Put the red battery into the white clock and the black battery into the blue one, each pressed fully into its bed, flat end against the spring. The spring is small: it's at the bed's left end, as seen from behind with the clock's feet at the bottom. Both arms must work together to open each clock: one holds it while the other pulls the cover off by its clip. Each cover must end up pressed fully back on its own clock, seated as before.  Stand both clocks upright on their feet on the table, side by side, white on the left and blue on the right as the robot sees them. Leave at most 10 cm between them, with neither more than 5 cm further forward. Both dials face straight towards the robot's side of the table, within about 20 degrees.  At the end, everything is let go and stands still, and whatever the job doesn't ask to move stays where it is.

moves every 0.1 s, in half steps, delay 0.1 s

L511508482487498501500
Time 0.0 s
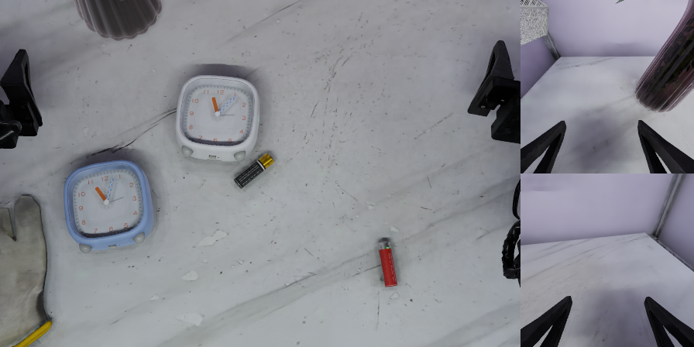C579 R579676317512530594599506485094 L428674316500538592600503499095

L519516466475496500500
L535520437458494502500
L542522416446492501500
L551522408439490503500
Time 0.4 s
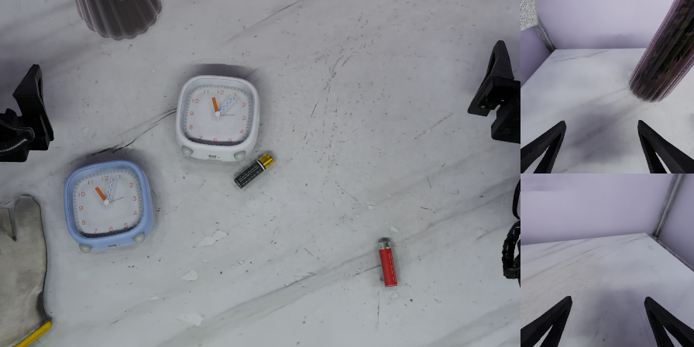C579 R579676317512530594599506485094 L434675309501550587600502497095

L553520406437490504500
L564534405424488507500
L570546405415488509500
L589538411409490509500
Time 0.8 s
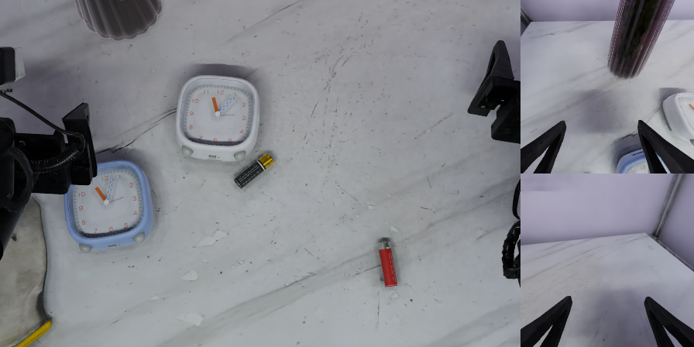C579 R579676317512530594599506485094 L450674300504573569600501494095

L599532412402494510500
L605516414404494510500
L607506414404496510500
L597502430412498512500
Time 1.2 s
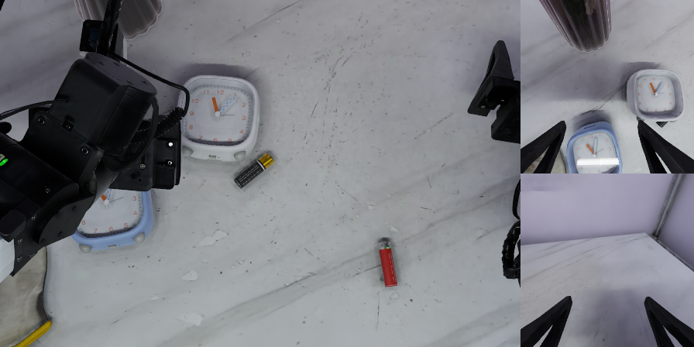C579 R579676317512530594599506485094 L473675294504594534600499491095

L588502446420500512500
L560502484437500513500
L542500513451502512500
L522500520466500510500
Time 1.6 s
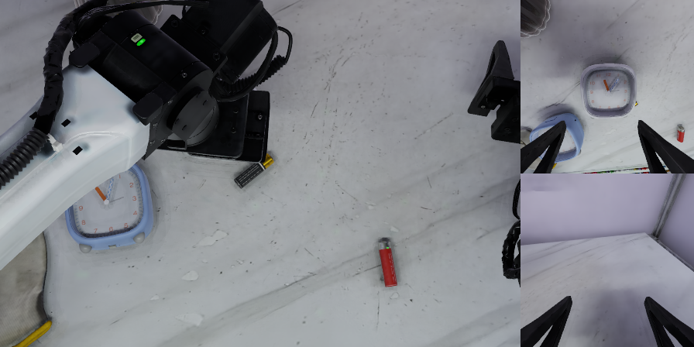C579 R579676317512530594599506485094 L490675298503600507599497489095

L510500517477500509500
L492496498485500509500
L488490491492500506500
L486494484492502506500
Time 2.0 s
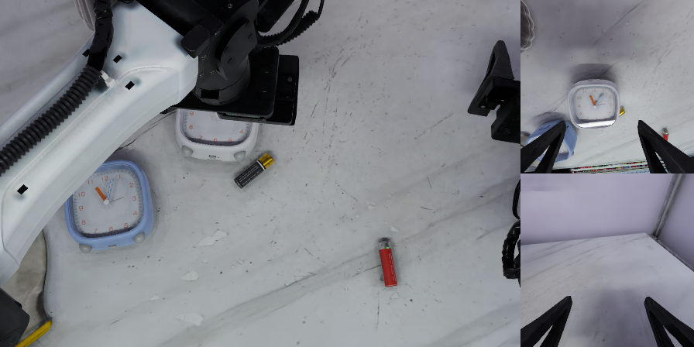C579 R579676317512530594599506485094 L494674303503600503599497489095

L485496486494502507500
L487496486494500507500
L487496486495500505500
L487496486495500505500
L487496488495500505500
L487496488495500505500
L490494491
